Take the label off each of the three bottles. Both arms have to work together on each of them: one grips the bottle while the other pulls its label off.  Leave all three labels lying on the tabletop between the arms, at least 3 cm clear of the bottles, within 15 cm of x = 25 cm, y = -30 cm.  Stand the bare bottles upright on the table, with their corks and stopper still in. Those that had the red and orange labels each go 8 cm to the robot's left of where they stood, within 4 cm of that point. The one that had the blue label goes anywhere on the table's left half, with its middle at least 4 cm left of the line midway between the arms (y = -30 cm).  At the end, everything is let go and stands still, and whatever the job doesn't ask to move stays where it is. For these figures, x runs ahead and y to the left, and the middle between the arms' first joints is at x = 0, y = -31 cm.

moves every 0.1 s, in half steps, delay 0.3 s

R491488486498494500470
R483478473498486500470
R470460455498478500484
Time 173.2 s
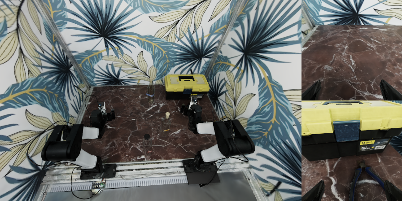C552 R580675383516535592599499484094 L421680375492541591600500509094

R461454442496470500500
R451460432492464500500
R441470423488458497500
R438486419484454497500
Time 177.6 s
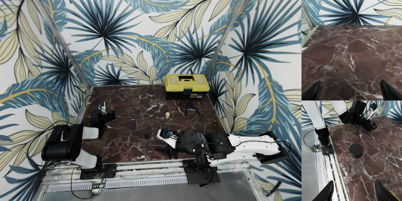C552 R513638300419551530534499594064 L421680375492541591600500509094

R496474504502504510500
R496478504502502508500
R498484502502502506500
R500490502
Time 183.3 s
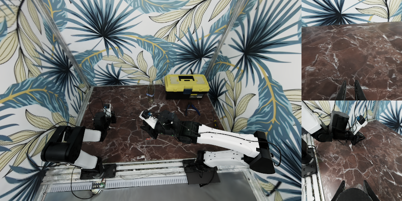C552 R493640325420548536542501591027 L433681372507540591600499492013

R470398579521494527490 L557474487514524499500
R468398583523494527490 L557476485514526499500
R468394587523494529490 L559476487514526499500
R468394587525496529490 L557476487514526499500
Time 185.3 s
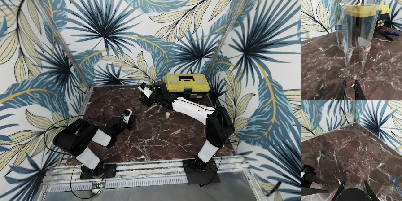C552 R487646377424547544550501587027 L477677359563523574577498436013

R492472502508496508490 L522484505508508496500
R494478502506496506490 L518488505508506496500
R494484500504496504490 L518490507506504498500
R496490498504496504490 L518492507506504498500
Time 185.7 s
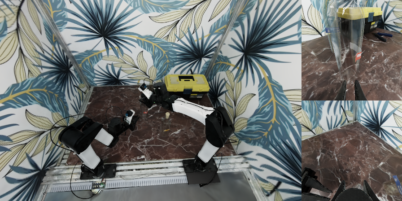C552 R488648376424548543550501587027 L482676359567521571573498432013

R496496498502496502490 L516490509506502498500
R498502496500496500490 L514494509
R498506496 L512494509
R498506496 L508492506
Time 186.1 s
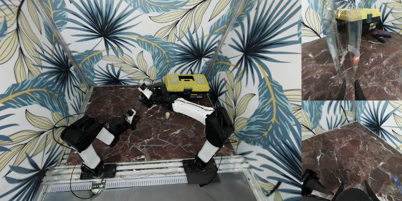C552 R488648376424548543550501587027 L484676359568519570572499431013

R498506496 L506492506
R498506496 L504494504
R498506496 L504494504
R498506496 L504494504
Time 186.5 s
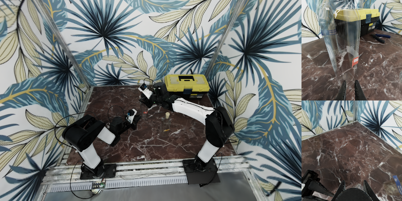C552 R488648376424548543550501587027 L485676360569519570571499430013

R498506496 L504492504
R500506498 L502494504
R500506498 L500496502
R500506498
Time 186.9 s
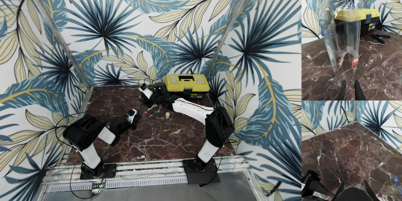C552 R488648377423547543549502587027 L485676360569519570571499430013

R502506500
R502506500
R502506500
R502504500
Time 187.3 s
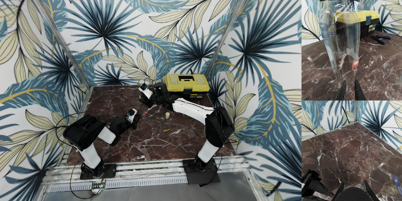C552 R488648376423547542549501587027 L485675361569517570571500430013

R502506500
R502504500
R502504500
R502504500
R502504500
R502504500
R502504500
R502504500
R500504498
R500504498
R500504498
R500504498
R500504498 L508496502
R500504498 L516490505
R500504498 L524492511
R500504498 L527490519
L521492521
L517502519
L512510511
R500504498 L510510508
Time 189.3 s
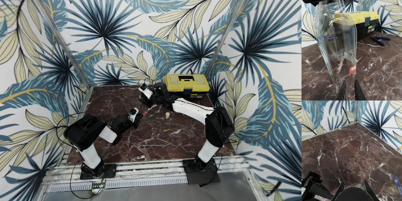C552 R488648376422547542548501587027 L488673362569516570571500430013

L512504511
L515502515
L513502513
L510504506
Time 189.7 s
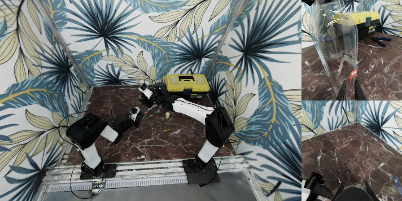C552 R488648376422547542548501587027 L490674364569517570571501430013

L506504508
L506502508
L506502508
L506502508498500500487
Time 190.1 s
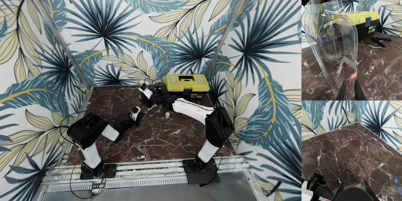C552 R488648376423547542549501587027 L491674364569517570571501430013

L504502508498500500487
hold
hold
hold
hold
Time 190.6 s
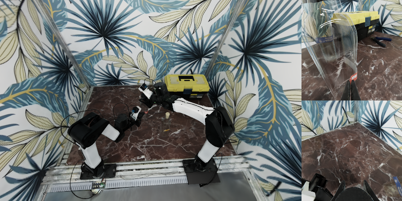C552 R488648376423547543549501587027 L492674365570517570571501429002

L502502494498502500499
L505500488498504500499
L509502468498512500499
L514500453500520498499
L519500439500526498499
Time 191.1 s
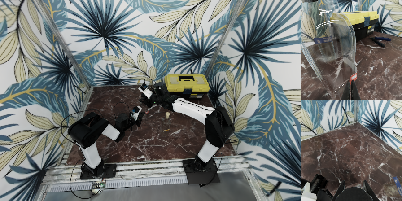C552 R488648376423547542548501587027 L493674365570518569570500429001

L523498431500530498499
L525488433504530498499
L521480445506526496499
L516478451506522496499
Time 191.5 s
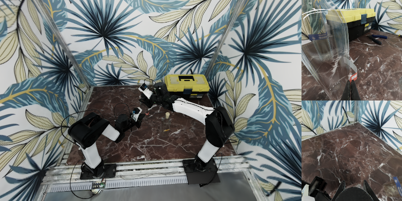C552 R488648376423547542548501588027 L494676362573520565566499425001

L514482455506520498499
L512486455506520498499
L510486454506520498499
L508488456506518498499
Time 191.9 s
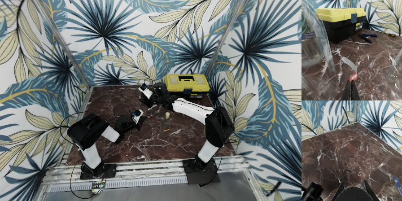C552 R488648376423547542548501588027 L497676357579520558560497420001

L510486456508518498499
L510484458508516498499
L506482466510514498499
L503480472510512498499
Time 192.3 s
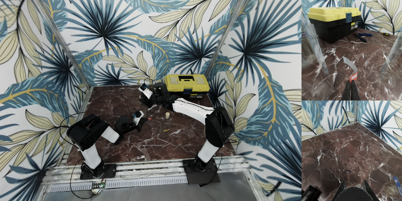C552 R488648376423547542548501588027 L498677354582520554555496417001

L501482476508510498499
L501482476508508498499
L499484478508508498499
L499484478508508498499
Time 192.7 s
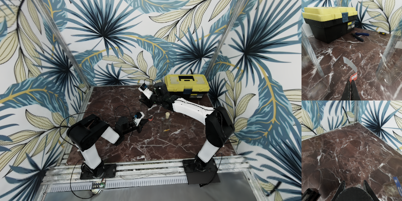C552 R488648376423547542548501588027 L499677352584520551553497415001

L501486482506508498499
L503488488506506498499
L502492494
L500496496
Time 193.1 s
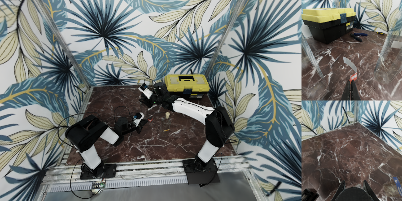C552 R488648376423547542548501588027 L499676350585520550551498414001

hold
hold
hold
hold
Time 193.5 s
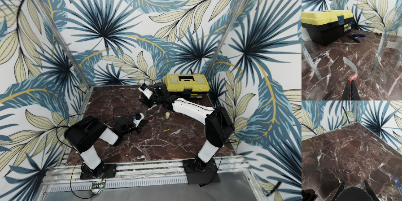C552 R488648376423547542548501588027 L499675349586518548549499413001

hold
hold
R496470506506500506490 L484502495498500502499
R490440510513500515490 L470504491496502504499
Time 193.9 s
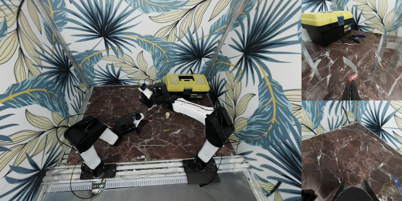C552 R488648376423547542548501588027 L499674349586518548549500413001

R487426513517498517490 L465504486496504506499
R487404515519500519490 L447512484494506510499
R487378515521500521490 L433522477489508516499
R498370502521496521490 L419532470485510519499
R505362488525494525490 L417538466483514521499
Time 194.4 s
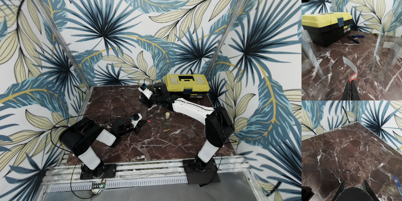C552 R488648376423548542548500588027 L495672347586517547548501412001

R510356462527490527490 L425550467481516521499
R508356466527492529490 L453554468479514517499
R499358476531492531490 L481550469479514511499
R496354466532490536490 L475546471481512511499
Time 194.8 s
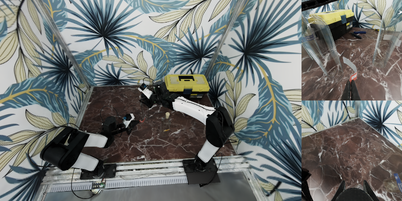C552 R489648375425553540548502588027 L482671346585522547548504412001

R491356478534492538490 L477534479486508507499
R491352484534492538490 L481526485488506505499
R486350499536494540490 L495520486490506504499
R483352511536496540490 L499516488490504502499
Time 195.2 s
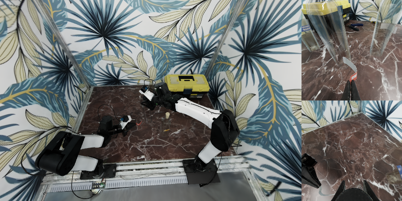C552 R492648368426556537546503589027 L477676343586529542543503410001

R483352511536496540490 L496514494492502502499
R483352511536496540490 L496512494492502502499
R483356513536496540490 L496510496492500500499
R483368513534496538490 L496508498494500500499
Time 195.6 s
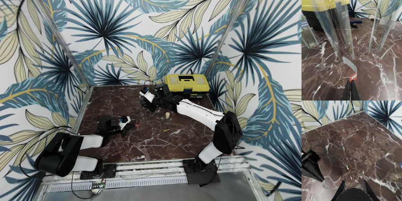C552 R492647366426557536545503589027 L476677342586531540542502409001

R480390489531496531490 L490512502496502502499
R480416463523494525490 L482520501496502504499
R480436447519494521490 L478524503496504506499
R475454435515494517490 L486526503498504506499
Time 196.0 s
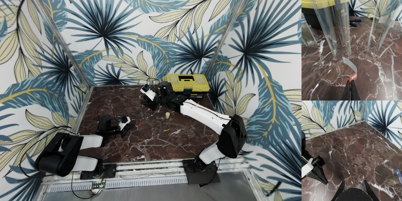C552 R492638364421549537543501590027 L475679341586533539541500409001

R473468437511496515490 L494524506500506506499
R471474441511500513490 L498526506500506506499
R477476467511504513490 L498516508500504504499
R477476469509506512490 L500514510
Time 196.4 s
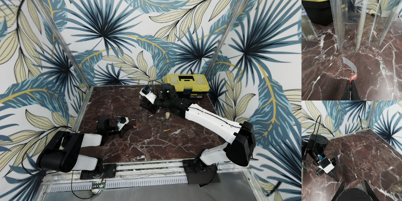C552 R490631352416543532536500593027 L472682342585536537541498409001

R474476465509508514490 L504516510502504502499
R466478448509506514490 L504522510
R470476463509506514490 L503514512506502502499
R465472468509508516490 L505510512508502500499
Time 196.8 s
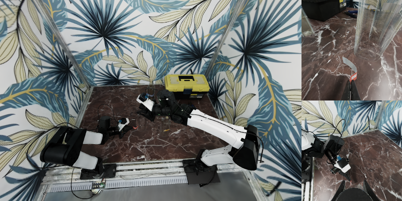C552 R487631340414543528531501595027 L471686341585539535539497408001

R463472468509510518490 L503512514510502500499
R458476456509508518490 L503520512508502500499
R464472466509508520490 L504514510508502498499
R461468470509510522490 L504506510508500498499
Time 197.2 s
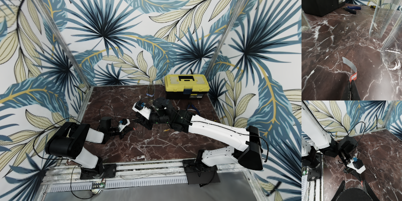C552 R483632328413544524527502596027 L472690342585540534539496408001

R457466470509512524490 L504504508510500498499
R452466462509510524490 L504506506508500498499
R448476456507508524490 L502508502
R446490457505510524490 L502504500
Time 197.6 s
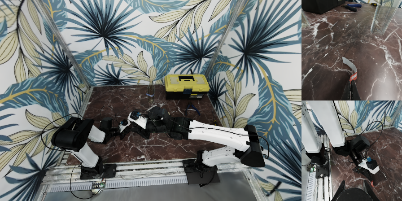C552 R479635317414546520524502597027 L472693342585540534538497408001

R455492486505514522490
R462500508505516520490
R469498529505518520490 L502502498
R470494533507516522490 L502504496
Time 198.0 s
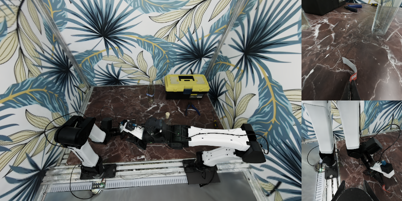C552 R475636304412544516519502598027 L472694343585539535538499408001

R471492529505514522490 L502504496
R475502527505514516490
R479508523504512510490
R483514523504512506490
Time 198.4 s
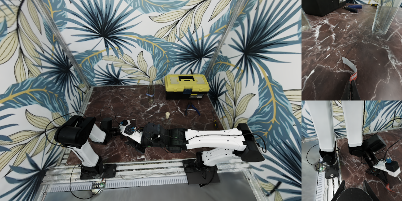C552 R474640303412545517520502598027 L472694343585539535538499408001

R483508523504512508490
R485512523504512506490
R487516523504512504490
R487516523504512502490
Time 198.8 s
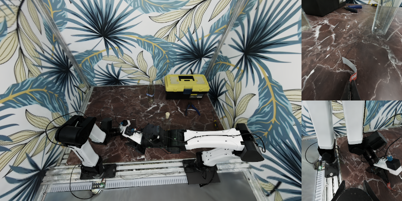C552 R475643303413546517520502598027 L472694343585538535538500408001

R487518521504512502490
R487518521504512502490
R487520523504512502490
R485518523504512502490
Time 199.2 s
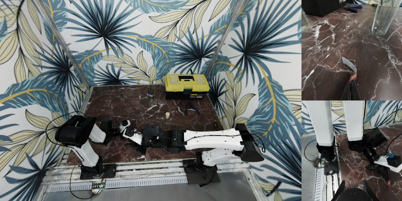C552 R475645303414549516520502598027 L472694343585538535538500408001

R483512523506512504490
R483506523506512506490
R483502525506512508490
R483502525506512508490
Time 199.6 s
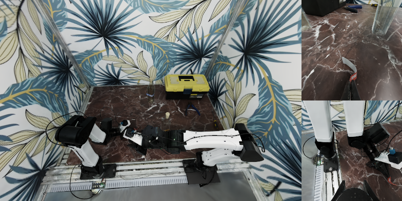C552 R476648303416552516520502598027 L472694343585538535539500408001

R483502525506512508490
R481502521506510508490
R485502517506508506490
R489502514504506504490
R496504510
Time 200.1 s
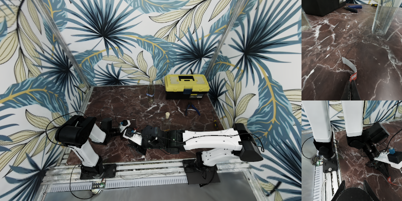C552 R476648304416551518522502598027 L472694343585538535539500408001

R500504506
R502504502
R502504502
R502504500
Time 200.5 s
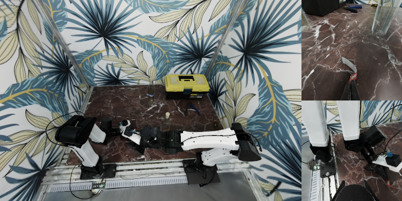C552 R474648305415548521524502597027 L472694343585538535539500408001

R502504500
R502504500
R502504500
R502504500
R502504500
R502504500
R502504500
R502504500
R502504500
R502504500
R502504500
R502504500
R502504500502500498523 L500500500500500500518
R502504500502500498523 L500500500500500500518
R502504500500500498520 L500500502500500500513
R500504494
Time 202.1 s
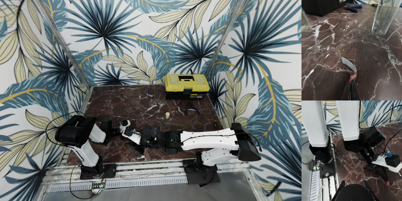C552 R474648305415548521525501597028 L472694343585539535539499408005

R500504492494496500500
R500504492494496500500
R504500490494496500515 L494488500
R510498490496498500515 L488476497
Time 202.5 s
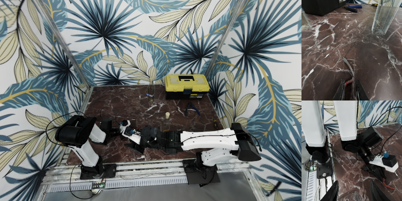C552 R474648306415548524526499597049 L472694343585539535539499408018

R529486485496498500508 L482450493
R547474482 L478428491
R569452477 L482420489
R583440476 L489424487498506500500
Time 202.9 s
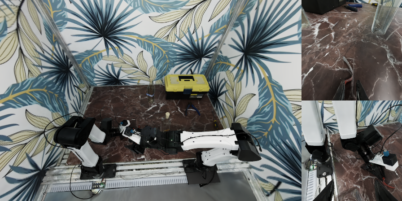C552 R474648306416549523526499597063 L471693343585540535539498408018

R587448486 L497454486494508500500
R588462500496496498500 L499480484492506500500
R574480509496494494500 L501498486492506500500
R573486519496492492500 L500496492
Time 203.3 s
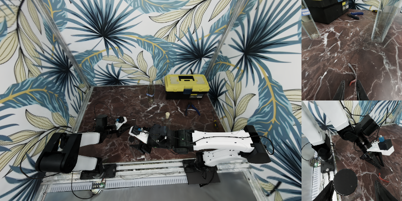C552 R484640305414546523526499597063 L468681343584538538540502408018

R571484519496488492500 L500488498
R569476517498486494500 L500484502506504496500
R569464517498484498500 L502482506508502496500
R569460515500482500500 L502484506508502498500
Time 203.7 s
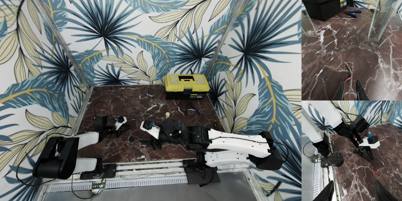C552 R496636309416548524528500596063 L468681341584541534539496408018

R566464511500482500500 L502486506508502498500
R566468507498480500500 L502490506506500500500
R566470505498478500500 L500496502
R558472501498480500500
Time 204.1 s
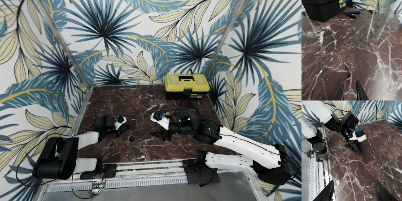C552 R507632317417550525529501596063 L468680341585540534538497408018

R558476497500478502500
R560480499498476502500
R550486498498476502500
R548492498498474504500
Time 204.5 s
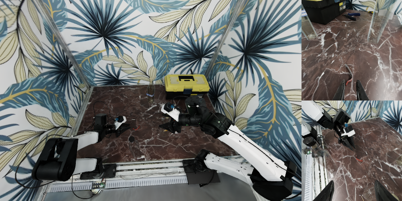C552 R520629325418552524529501596063 L468679341586539534538499407018

R546502496498470506500
R542504494498474506500
R533508489502474508500
R521510483502474510500
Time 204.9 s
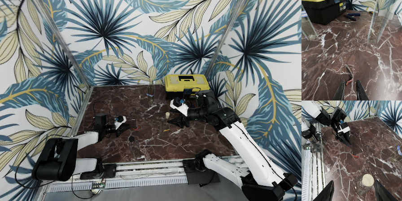C552 R530628331418553524528500596063 L468679341586539535538499407018

R519506483503476512500
R515506487502482510500
R507504484502482510500
R501500482501484512500
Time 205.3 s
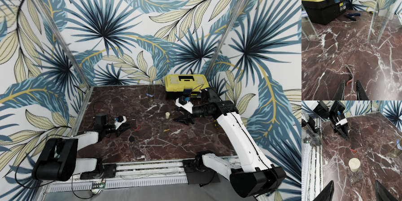C552 R537633335418555518523502597063 L468679341585539535538499407018

R499502484499488512500
R497502486497490512500
R497506486495492512500
R497508486493492512500
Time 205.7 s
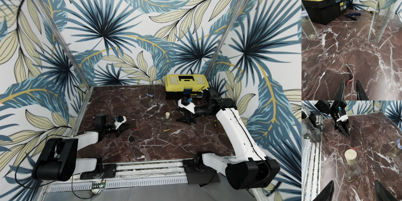C552 R540635337417554516518500598063 L468679342585539535538500408018

R497508486492492510500
R495502484492494510500
R493496482491494512500
R493492480493496512500
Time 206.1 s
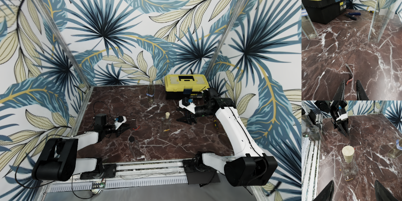C552 R541637338417553515516498599063 L468679341585539535538499408018

R491492480491496512500
R491492480491496512500
R491492480491496512500
R491494482492496510500
